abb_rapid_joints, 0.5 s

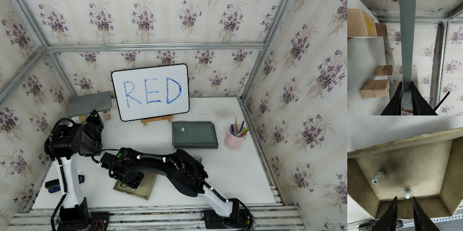R joints 69 131 107 -66 -1 96, 147 111 41, 0 3 -100, -44 -90 -3, 26. L joints 2 130 51 81 -11 -89, 530 364 107, 97 25 5, -5 -2 100, 13. Camera -146 -66 863, 65 -2 -76, -2 -100 0
T_ROB_R: MoveAbsJ [68.5,130.8,107.1,-66.2,-1.2,95.9], vmax, fine, tool0;
T_ROB_R: g_MoveTo 26.2;
T_ROB_L: MoveAbsJ [1.9,130.3,51.3,81.5,-11.2,-89.2], vmax, fine, tool0;
T_ROB_L: g_MoveTo 13.5;

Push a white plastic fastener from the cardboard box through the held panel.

T_ROB_R: MoveAbsJ [68.4,132.8,105.7,-65.0,-0.8,96.2], vmax, fine, tool0;
T_ROB_R: g_MoveTo 25.6;
T_ROB_L: g_MoveTo 0.0;
